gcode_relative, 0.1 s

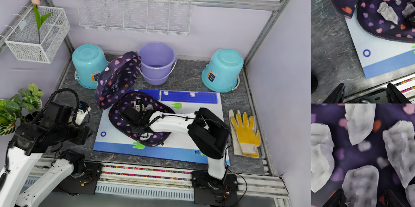R 238 45 48, 49 13 -86, 26 -97 1, 57. L 122 260 182, 47 -17 -86, -34 -94 0, 57. Camera -154 -32 865, 53 2 -85, 7 -100 2

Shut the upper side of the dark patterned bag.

T1 G91 G1 X-2.1 Y-0.8 Z13.5 A2.0 B0.6 C-0.7 S57.7
T2 G91 G1 X0.0 Y0.0 Z0.0 A0.0 B0.0 C0.0 S58.1
